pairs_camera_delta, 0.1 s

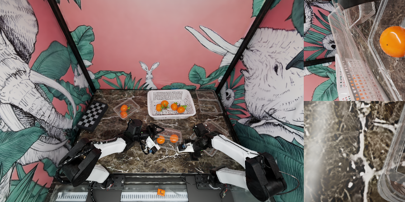R 204 328 811, -54 60 58, -15 -75 64, 80. L 48 198 799, 90 2 44, -34 67 66, 79. Camera 882, 1 -64 -77

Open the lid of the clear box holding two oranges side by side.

R: position x=+0 y=+2 z=+3 rotation rx=+0.1 ry=+0.8 rz=-0.3 grip=-1 | L: position x=+1 y=-30 z=-6 rotation rx=-1.5 ry=-1.0 rz=+0.8 grip=+1
